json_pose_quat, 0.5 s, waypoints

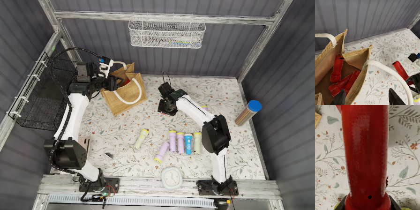R 395 -26 100, 22 22 -95, -16 -95 -26, 45. L 460 221 309, 67 -54 -52, -49 -84 24, 54. Camera -98 6 968, 53 1 -85, 2 -100 0
{"right": {"position": [0.395, -0.026, 0.100], "rotation": [0.120, -0.983, 0.095, -0.099], "gripper": 0.045}, "left": {"position": [0.460, 0.221, 0.309], "rotation": [0.228, 0.854, -0.171, 0.436], "gripper": 0.054}}

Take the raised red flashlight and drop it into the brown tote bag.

{"right": {"position": [0.321, -0.020, 0.191], "rotation": [0.316, -0.926, -0.071, -0.193], "gripper": 0.000}, "left": {"position": [0.377, 0.140, 0.333], "rotation": [0.430, 0.848, -0.164, 0.263], "gripper": 0.059}}
